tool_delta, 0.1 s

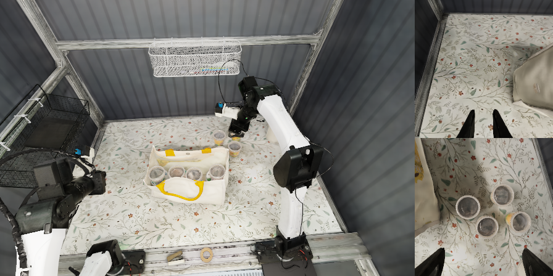R 106 589 557, -33 91 26, 31 -15 94, 81. L -367 563 315, -5 66 75, 100 0 7, 21. Camera 825, -1 76 65, 100 1 0

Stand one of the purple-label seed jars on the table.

R513468461494495500499 L500500500500500500501
